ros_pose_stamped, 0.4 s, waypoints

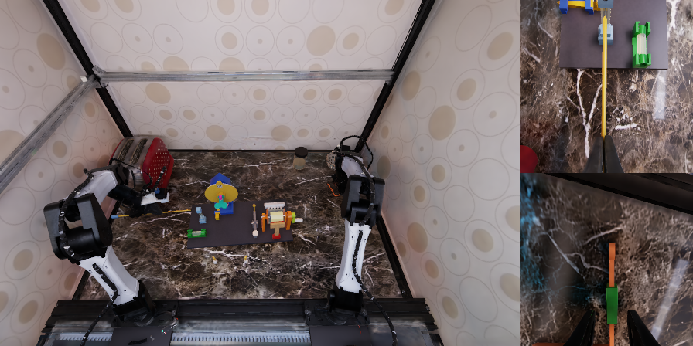R 472 -439 23, 5 -28 -96, -97 -25 2, 29. L 324 325 109, 4 -50 -86, -100 -7 0, 3. Camera -127 -56 885, 64 -1 -77, -1 -100 0
right_pose: {position: {x: 0.4718, y: -0.4387, z: 0.0231}, orientation: {x: 0.783, y: -0.605, z: 0.109, w: 0.097}}
right_gripper: {position: 0.0290}
left_pose: {position: {x: 0.3243, y: 0.3254, z: 0.1088}, orientation: {x: 0.708, y: -0.656, z: 0.191, w: 0.178}}
left_gripper: {position: 0.0034}

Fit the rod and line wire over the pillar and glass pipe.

right_pose: {position: {x: 0.4700, y: -0.4419, z: 0.0125}, orientation: {x: 0.787, y: -0.599, z: 0.111, w: 0.100}}
right_gripper: {position: 0.0303}
left_pose: {position: {x: 0.3244, y: 0.3255, z: 0.1088}, orientation: {x: 0.708, y: -0.656, z: 0.191, w: 0.178}}
left_gripper: {position: 0.0000}
